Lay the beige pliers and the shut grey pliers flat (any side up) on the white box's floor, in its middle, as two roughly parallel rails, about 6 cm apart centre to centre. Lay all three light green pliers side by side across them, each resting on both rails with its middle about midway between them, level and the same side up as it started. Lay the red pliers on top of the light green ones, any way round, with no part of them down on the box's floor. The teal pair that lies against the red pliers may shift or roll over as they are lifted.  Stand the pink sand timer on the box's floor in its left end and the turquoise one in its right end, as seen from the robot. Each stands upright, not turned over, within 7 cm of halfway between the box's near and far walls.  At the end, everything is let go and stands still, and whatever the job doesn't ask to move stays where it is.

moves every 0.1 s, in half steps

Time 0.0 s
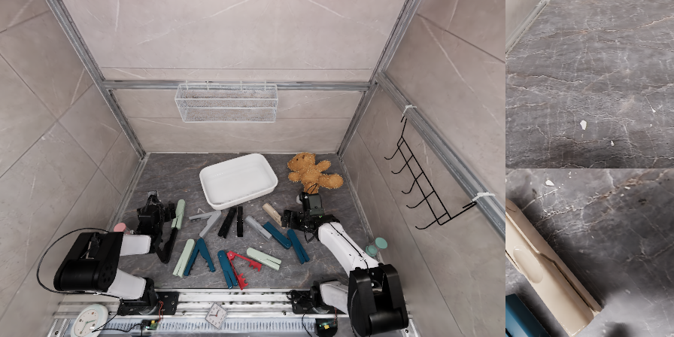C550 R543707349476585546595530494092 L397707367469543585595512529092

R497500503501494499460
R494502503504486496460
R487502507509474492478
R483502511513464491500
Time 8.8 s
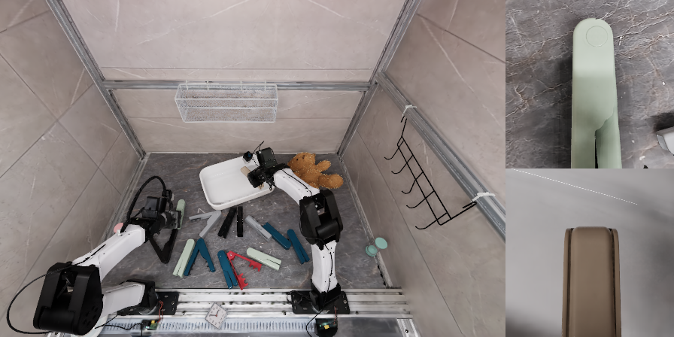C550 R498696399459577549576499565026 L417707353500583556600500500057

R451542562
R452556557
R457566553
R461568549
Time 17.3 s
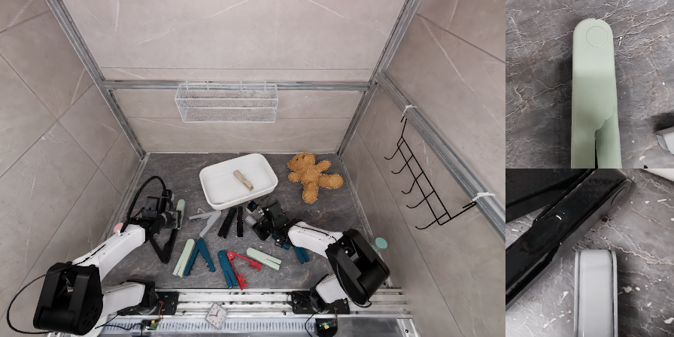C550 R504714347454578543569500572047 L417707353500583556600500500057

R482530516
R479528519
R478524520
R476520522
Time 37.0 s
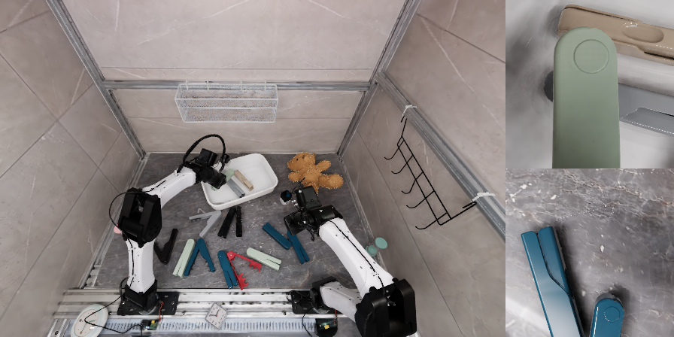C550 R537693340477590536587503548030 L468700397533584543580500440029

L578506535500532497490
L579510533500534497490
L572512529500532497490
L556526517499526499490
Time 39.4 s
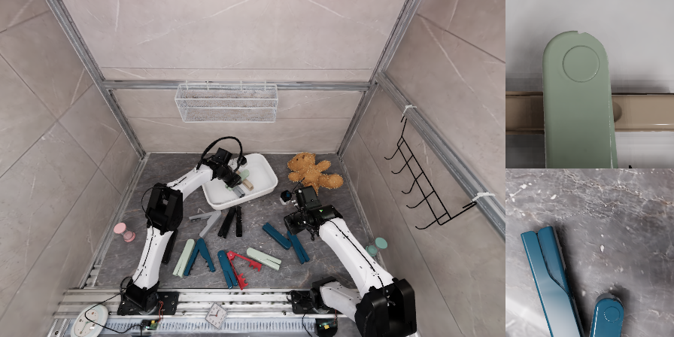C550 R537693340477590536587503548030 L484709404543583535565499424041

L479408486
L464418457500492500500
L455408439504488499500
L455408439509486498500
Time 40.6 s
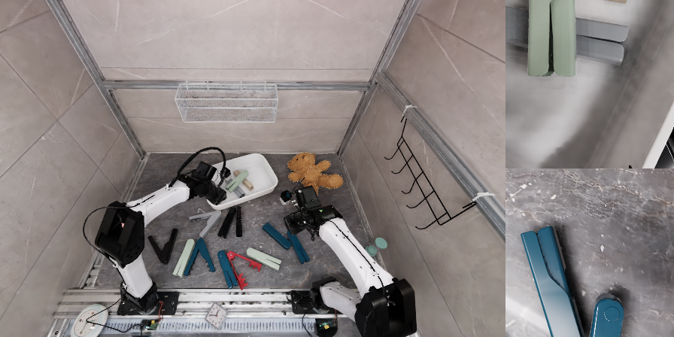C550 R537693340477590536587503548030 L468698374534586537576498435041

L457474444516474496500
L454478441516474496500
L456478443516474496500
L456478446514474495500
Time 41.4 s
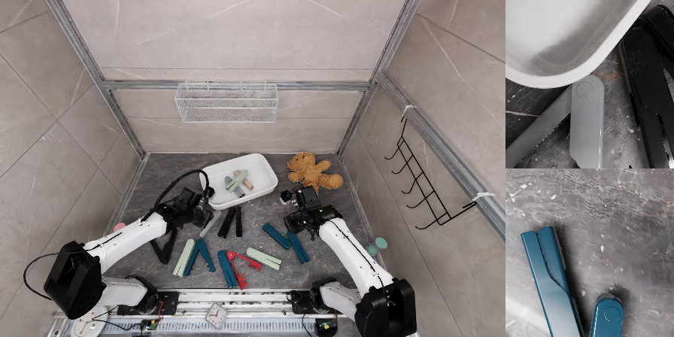C550 R537693340477590536587503548030 L456698350528584546586500449041

L450492437511472498500
L450494437511472498500
L448496434510472499500
L441502429508470500500
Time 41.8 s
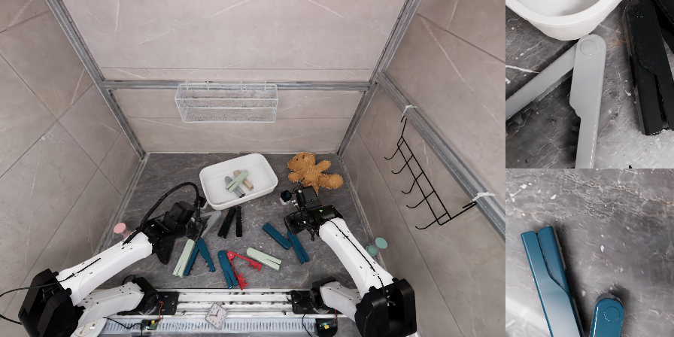C550 R537693340477590536587503548030 L451697339526581552590500456041

L439506431506470500500
L437510428506470500500
L435512426504470502500
L437514428504470502500
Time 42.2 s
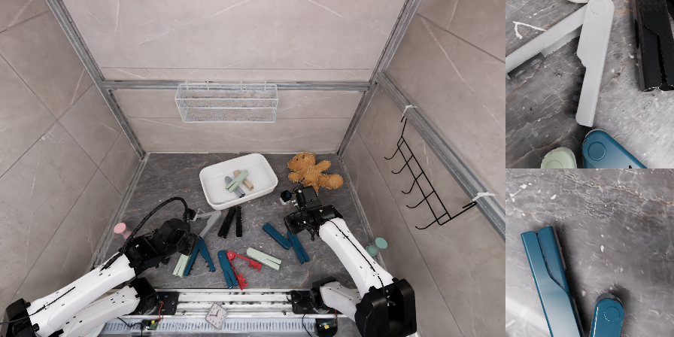C550 R537693340477590536587503548030 L446696327524579556593498463041

L436520436504470504500
L437526446503470506500
L440528455503470506500
L445524469504472504500
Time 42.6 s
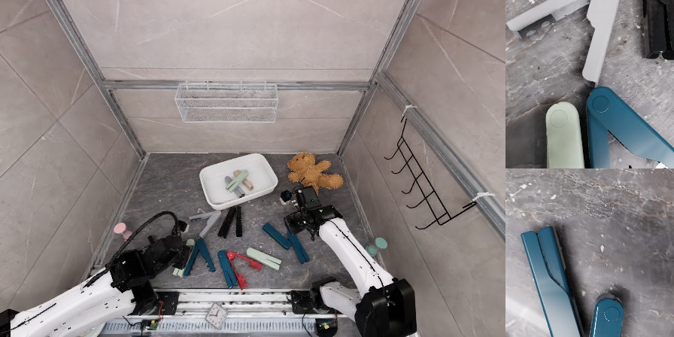C550 R537693340477590536587503548030 L441697317522578559595497469041

L454528488504476504500
L462528503505478506500
L471526510507482505500
L478522515507486502500
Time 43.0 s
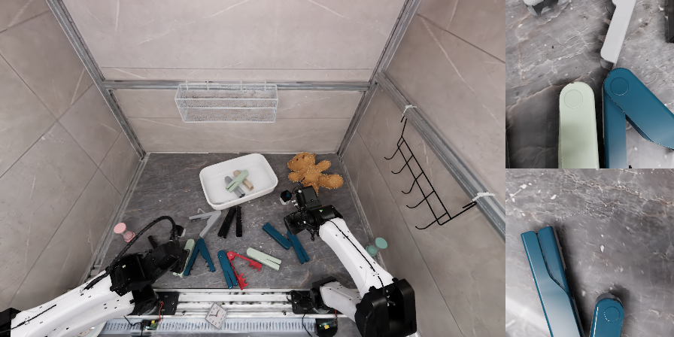C550 R537693340477590536587503548030 L437701314516579559597498475041

L481518518508488500500
L485516519510488499500
L491514517510492499500
L492508515510494499500
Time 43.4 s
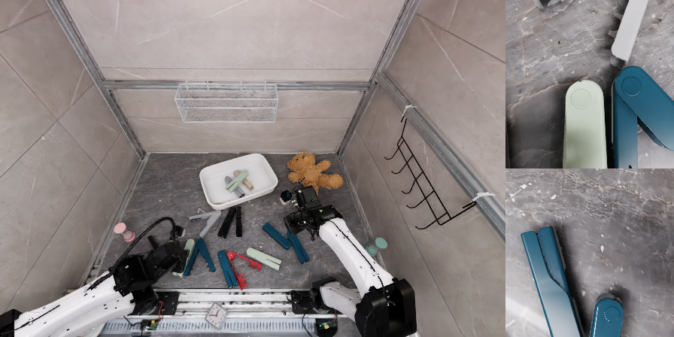C550 R537693340477590536587503548030 L436705315514579560598499478041

L492504515508494500500
L492500512507494499500
L491502511507494499500
L491502508507494499500
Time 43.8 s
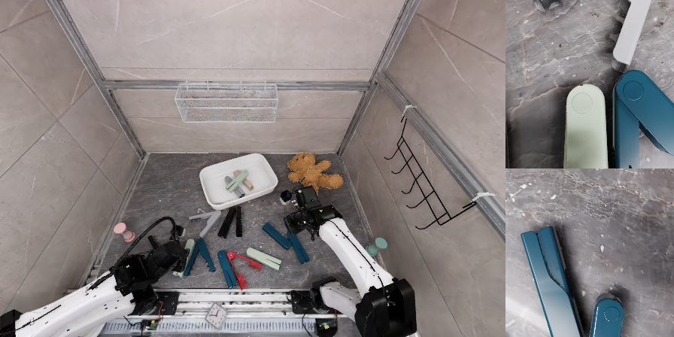C550 R537693340477590536587503548030 L436705316514578560598499479041

L491502508507494499500
L493500507506494500500
L494496508506496500500
L495496507506496500500
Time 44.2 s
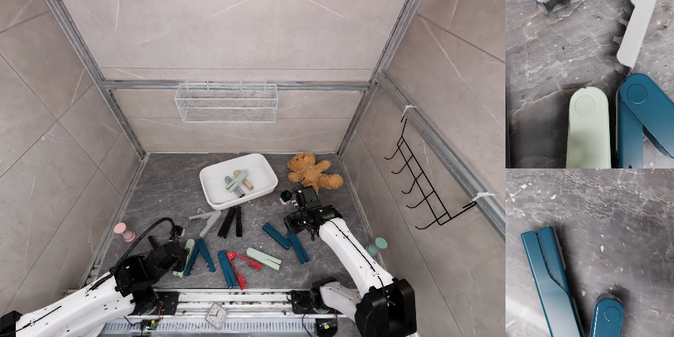C550 R537693340477590536587503548030 L436705317514578562598499479041

L496498504
hold
hold
hold
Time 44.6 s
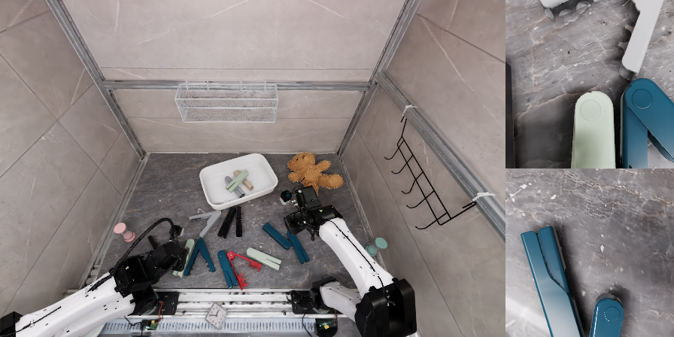C550 R537693340477590536587503548030 L435705317513576563598500481041

hold
L503516506
L504532516
L506546524
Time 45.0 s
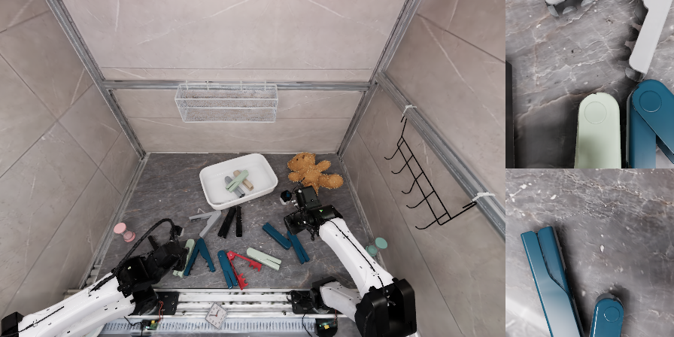C550 R537693340477590536587503548030 L435707318512576564598500482041

L513548529
L523540534499508496500
L528532537502510493500
L528528534502510493500
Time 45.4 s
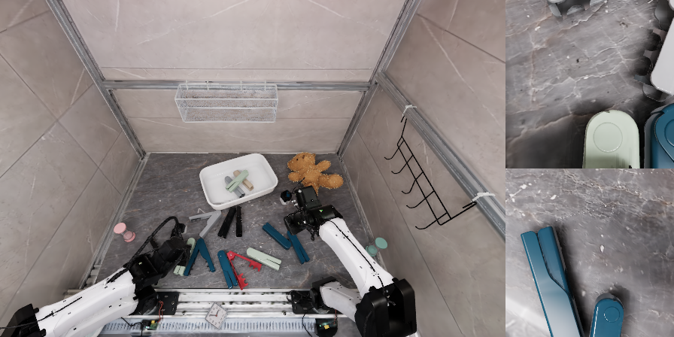C550 R537693340477590536587503548030 L435714325509575565599500485041

L522538524499512496500
L514538506494512500500
L505536490489512502500
L500536476484512506500
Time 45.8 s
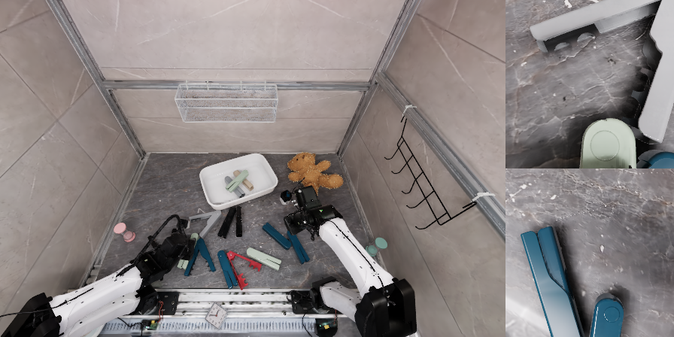C550 R537693340477590536587503548030 L437714330513571569599498484041

L497538473483510508500
L496536471483508508500
L496536471483508508500
L493536471483508508500
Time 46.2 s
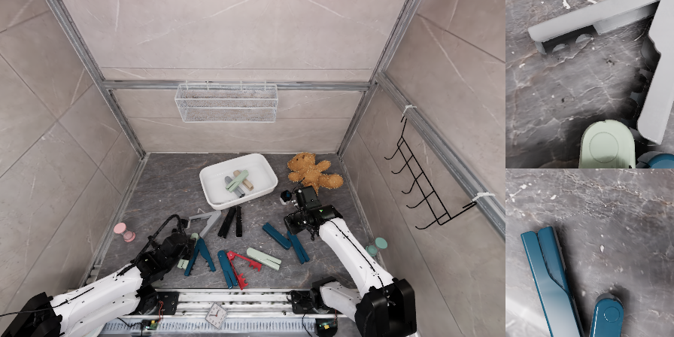C550 R537693340477590536587503548030 L438714330513571569599497484041

L493536471483508508500
L494534473483508508475
L494534473483506508475
L487534474484504509486
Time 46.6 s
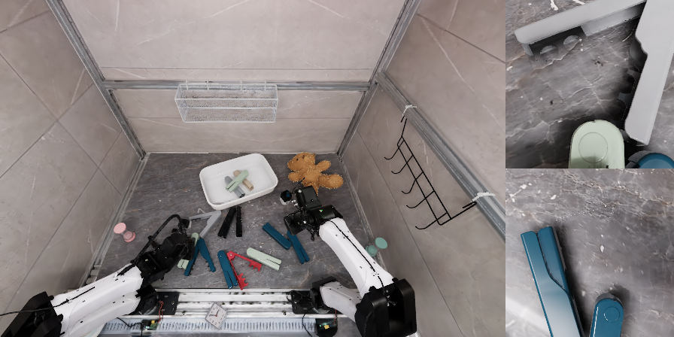C550 R537693340477590536587503548030 L439714330516571569598496481018

L483534475484502512500
L483534475485502511500
L484534474485502511500
L484512474485502511500
L483492475485500511500
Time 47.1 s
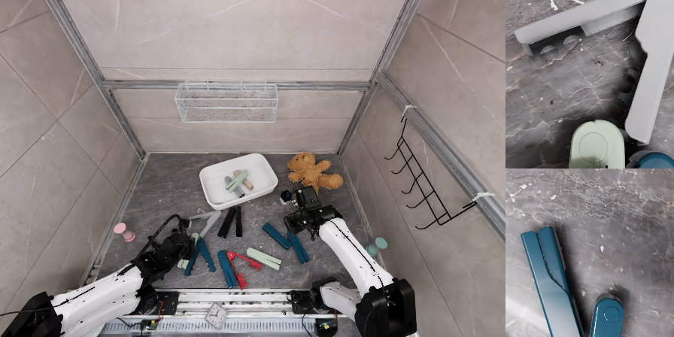C550 R537693340477590536587503548030 L439714330516571568598496481017

L483460475485500511500
L485428481488500508500
L492396494496498504500
L502366511506496497500
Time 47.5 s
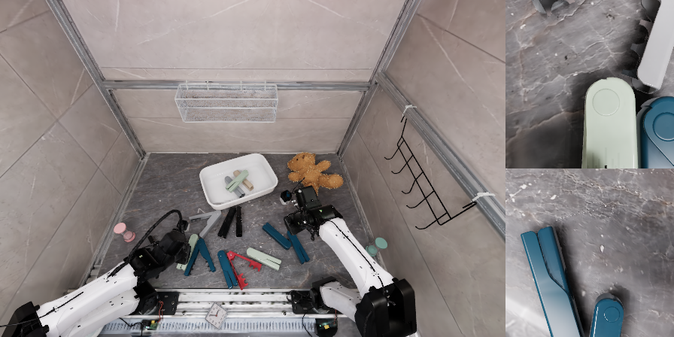C550 R537693340477590536587503548030 L435711323510582556598503479017

L509380524516496491500
L510412526517494489500
L509442524517494489500
L513444529522494488500
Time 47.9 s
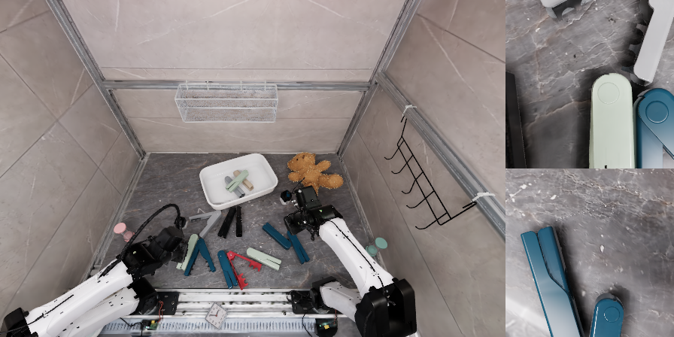C550 R537693340477590536587503548030 L434705322508584553597504478017

L520436536526494484500
L521434541528494483500
L521438541526494484500
L517450536522494488500
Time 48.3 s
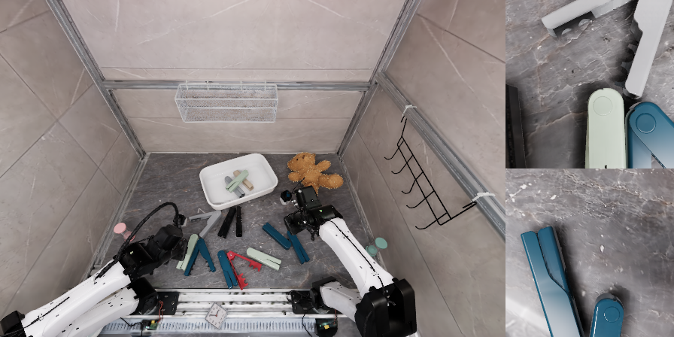C550 R537693340477590536587503548030 L436700324511581558598502479017

L510470526514496492500
L505486514509496495500
L503494506
hold
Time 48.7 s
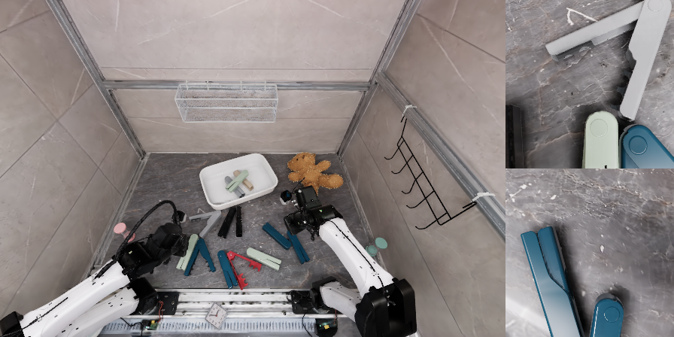C550 R537693340477590536587503548030 L437697327512577562598500481017

hold
L500504497
L500504497
L500504497
L500504497
L499504499
L499504499
L499504499
L499504499
L499520496499502501522
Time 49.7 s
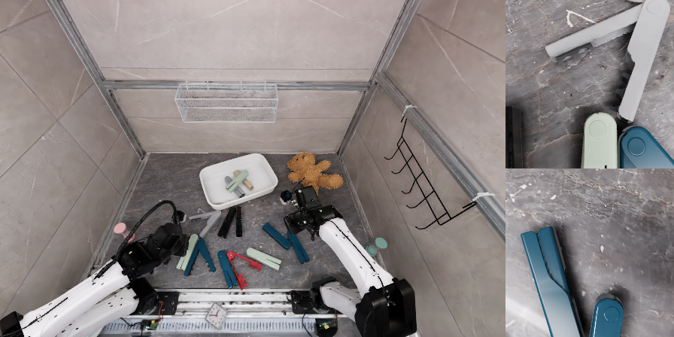C550 R537693340477590536587503548030 L437697327512577563598500481021

L500538494499504501522
L502560490499504501512
L505570490499506501500
L510562493500506500500
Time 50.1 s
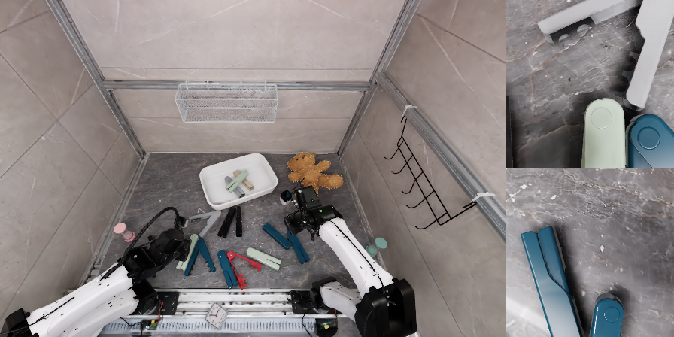C550 R537693340477590536587503548030 L436706325512578561598501480038

L511552498501506499500
L511528503504506496500
L508514503
L507504505
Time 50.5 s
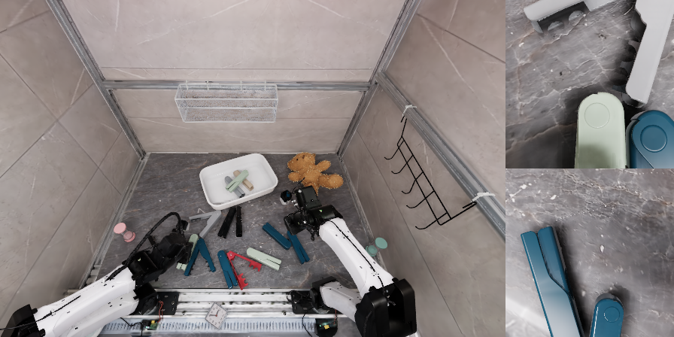C550 R537693340477590536587503548030 L437711325514577563598500479038

L506504500
L503506497
L502508496
L500518497
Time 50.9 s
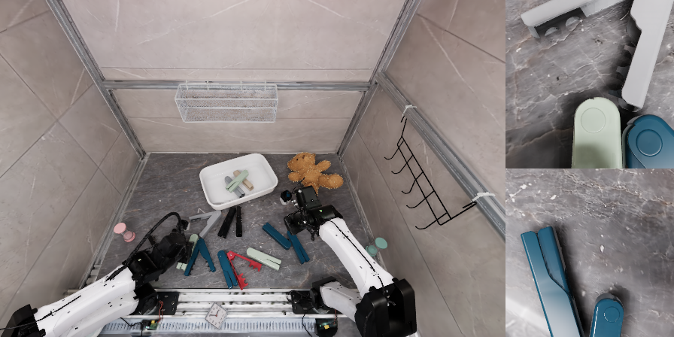C550 R537693340477590536587503548030 L438711325515576563597500478038

L500524497
L501526499
L503524500
L503514503
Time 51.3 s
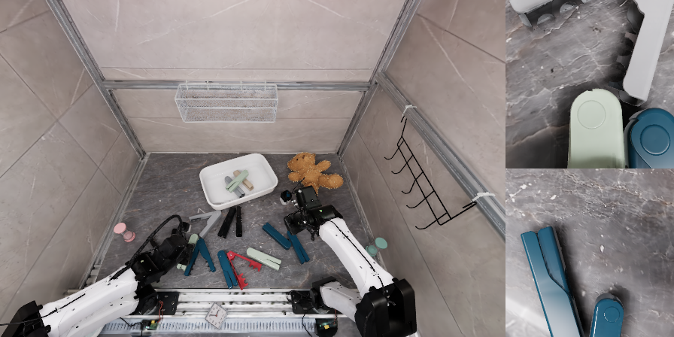C550 R537693340477590536587503548030 L438714325515577562597500477038

L501508501
L497508497
L496508496
L492508497
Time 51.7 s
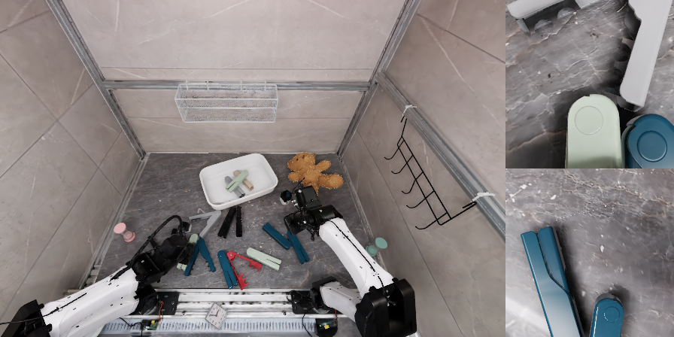C550 R537693340477590536587503548030 L438714325516575564597499477038

L485508498
L480508499
L478510496496500504500
L478512493494502505500
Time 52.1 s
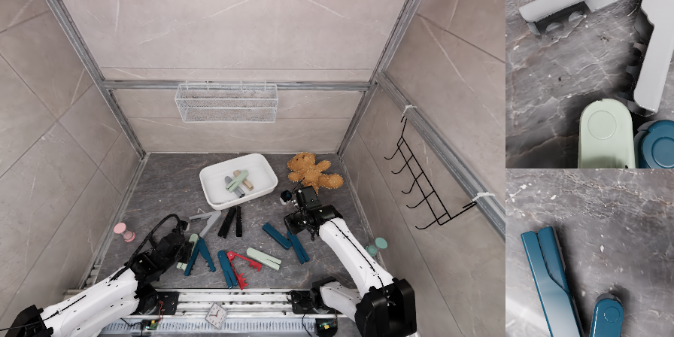C550 R537693340477590536587503548030 L436714327516575564597498478038

L476512492494502505500
L481512491494502505500
L488512490493502507500
L492512488493502504500
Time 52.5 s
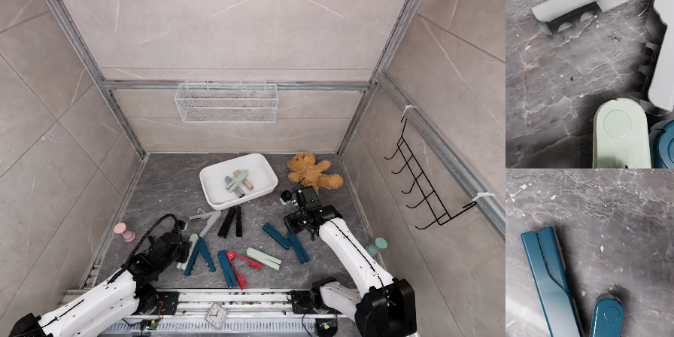C550 R537693340477590536587503548030 L434714327516575564597498478038

L495508491494502503500
L495492491494502503500
L495478491496502504500
L495462488493500504500
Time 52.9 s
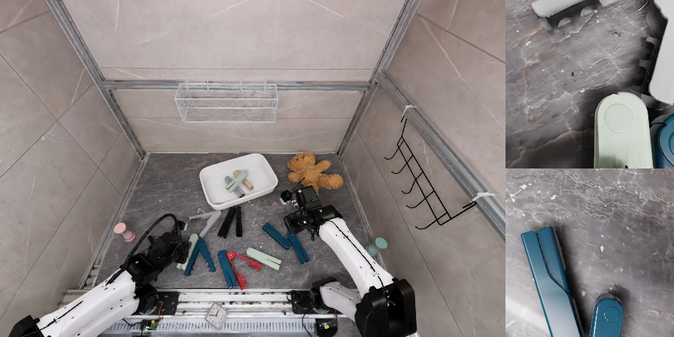C550 R537693340477590536587503548030 L434714326515577563597499477038

L498446489
L497450473496500501508
L495464459493498501508
L489480450491496502505
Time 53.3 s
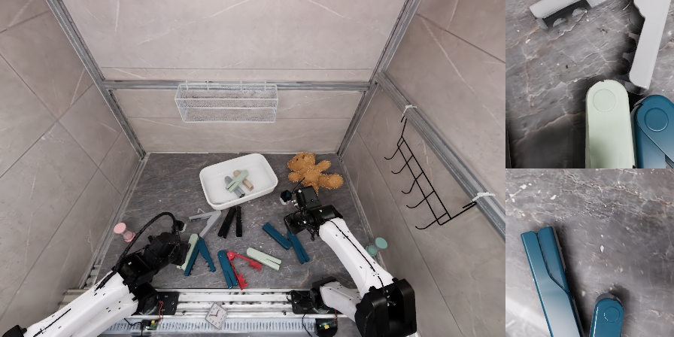C550 R537693340477590536587503548030 L435708322517578560597499474045

L484486455490492504500
L483488464491490505500
L484484474494490503500
L488480481499490501500
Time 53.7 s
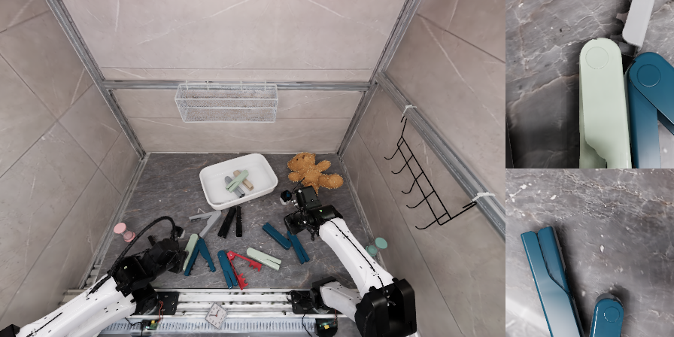C550 R537693340477590536587503548030 L434709315516582555596499474046

L489478485500490500500
L491478487500492500500
L489478488501492499500
L492476491501492499500
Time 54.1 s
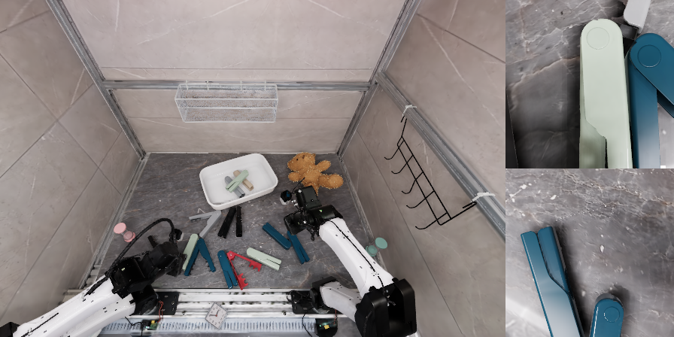C550 R537693340477590536587503548030 L433709312515583554597500474046

L493478495504492499500
L494478503504492499500
L494478505504492499500
L495478507506494497500
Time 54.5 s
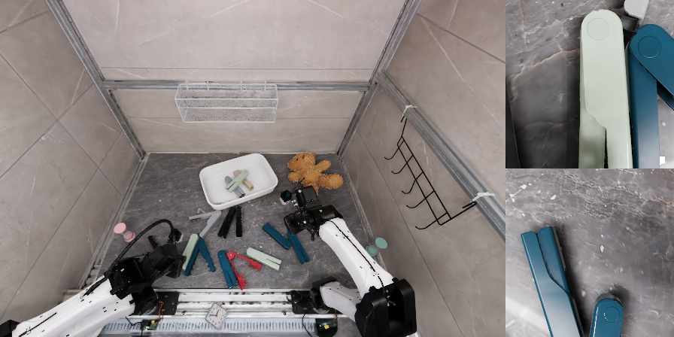C550 R537693340477590536587503548030 L432709311514584553597500475046

L497478508506494497500
L498482507506494497500
L498488504
L499494501
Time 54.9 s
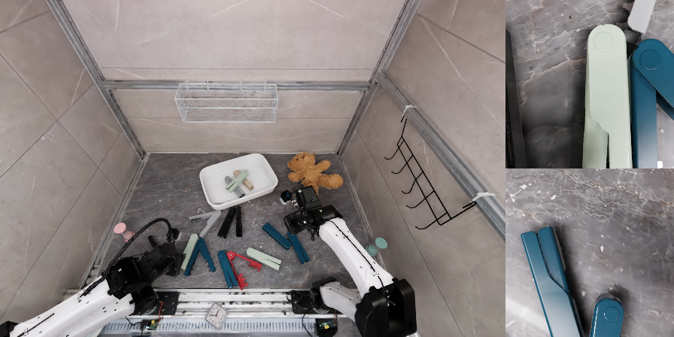C550 R537693340477590536587503548030 L432706312513582555597499478046

hold
hold
hold
hold
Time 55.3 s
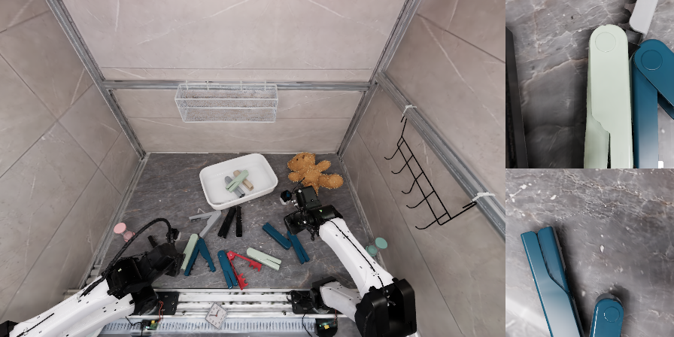C550 R537693340477590536587503548030 L432706312513582555598499478046

L505500514492498500478
L509502527483496499478
L518504549469492499488
L533504562461492495500
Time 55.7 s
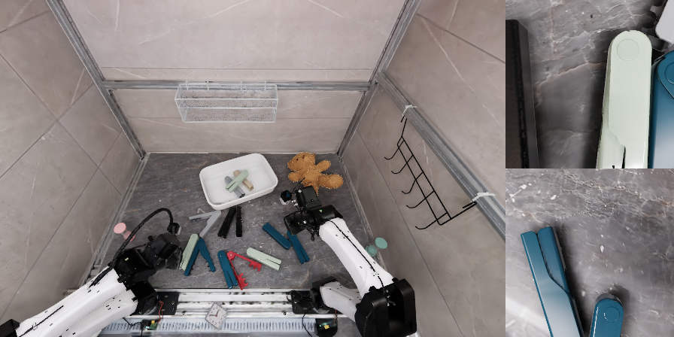C550 R537693340477590536587503548030 L430707317505589546599501487025

L544502571456494494500
L548500576457494491500
L545500573457490491500
L539500570458488492500
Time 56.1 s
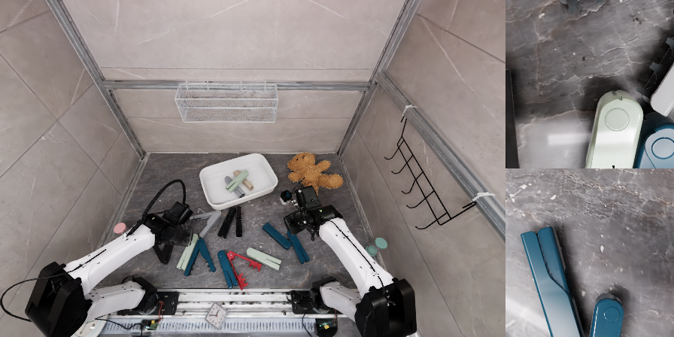C550 R537693340477590536587503548030 L436706331501597524600500495025

L530506557453486497500
L522514542450486499500
L512528516457488501500
L503540494467490500500
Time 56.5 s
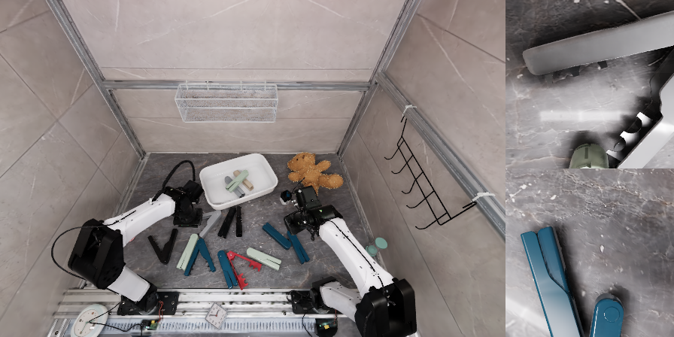C550 R537693340477590536587503548030 L441707343500600509600500501025

L497536476476494500500
L495524474482496498500
L497516479485496498500
L495516480487496498500
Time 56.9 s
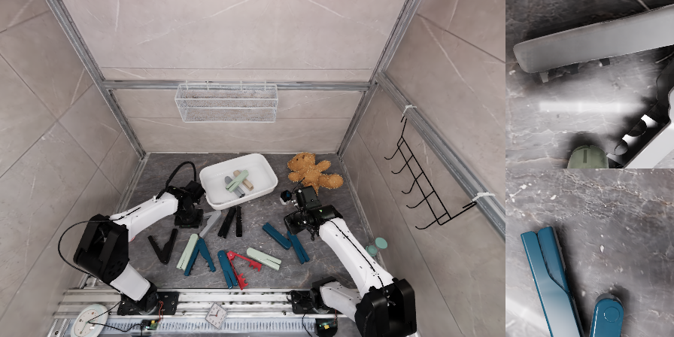C550 R537693340477590536587503548030 L441709343499600505600500502025

L495530480487496498500
L495546483487498498500
L495560483489498500500
L496566484492498500500
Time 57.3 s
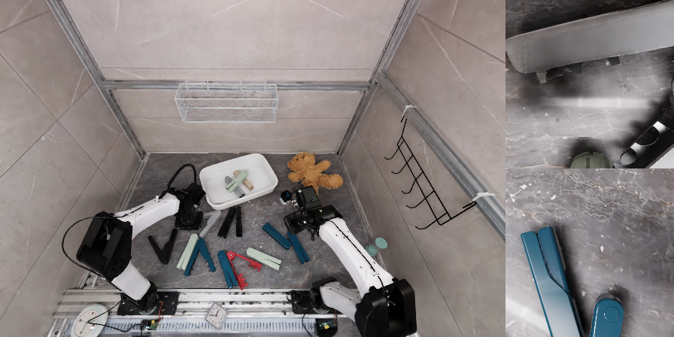C550 R537693340477590536587503548030 L440713341499600501600501503025

L498548489493500498500
L500530492
L500518494
L499516490
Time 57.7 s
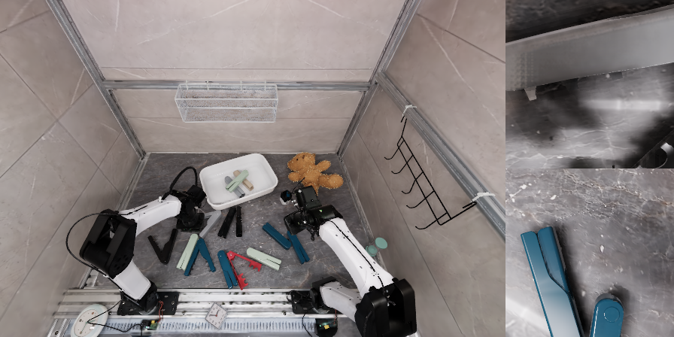C550 R537693340477590536587503548030 L441717342499600501600501503025

L497516481
L493516474494500500500
L491514473
L493508474
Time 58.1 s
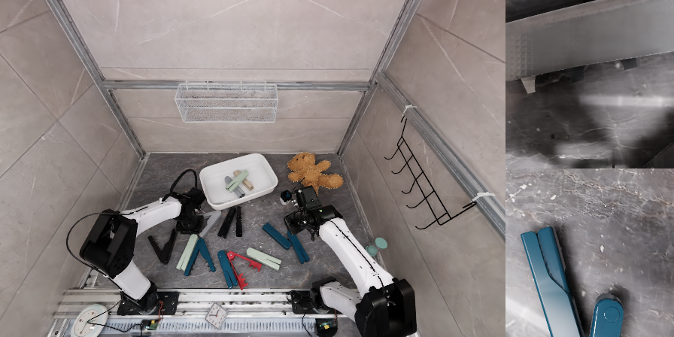C550 R537693340477590536588503548030 L440719339499600499600501503025

L488502481
L484498485
L479496486
L475498488
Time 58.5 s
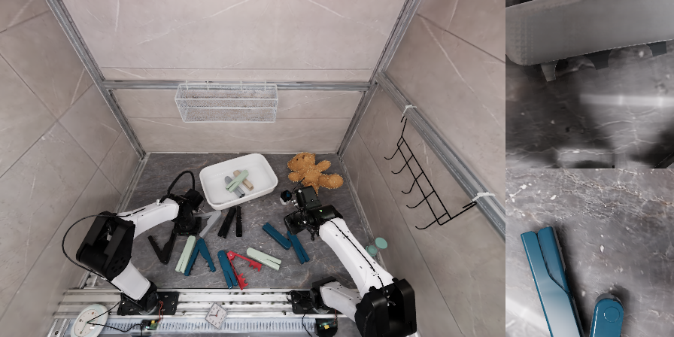C550 R537693340477590536588503548030 L438719338499600499600501505025

L475498488
L477498486
L477498486
L477498486
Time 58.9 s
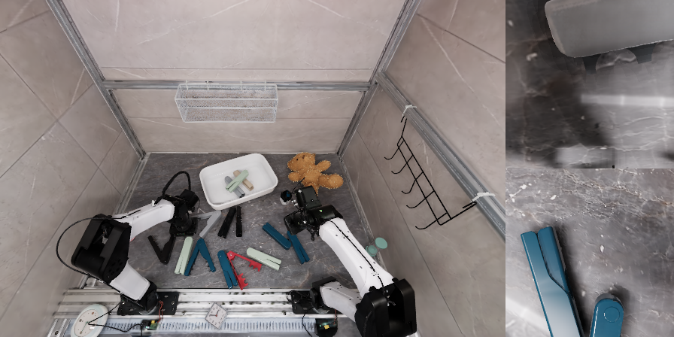C550 R537693340477590536588503548030 L434719337499600499600501505025

L484498488
L491500490
L496500490
L498500491
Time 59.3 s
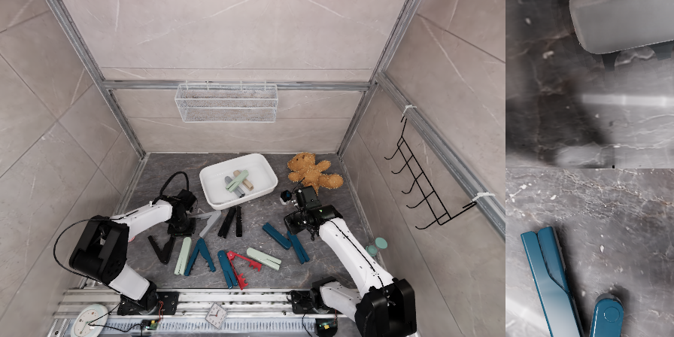C550 R537693340477590536588503548030 L433719337499600499600501505025

L498480491
L499460493
L499438493
L500424497
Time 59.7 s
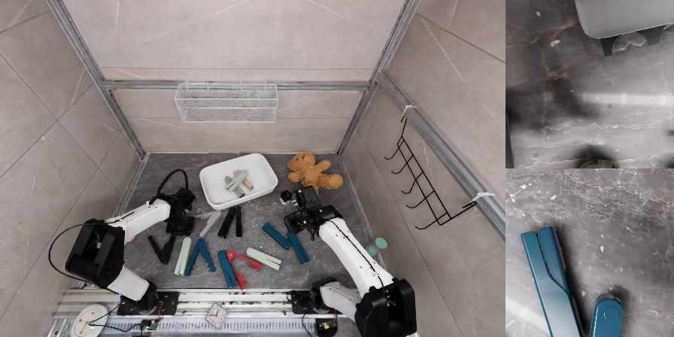C550 R537693340477590536588503548030 L433714337499600500600501504025

L502438485510502499524
L501462466516502499524
L498482442528500501513
L501496434535500503500
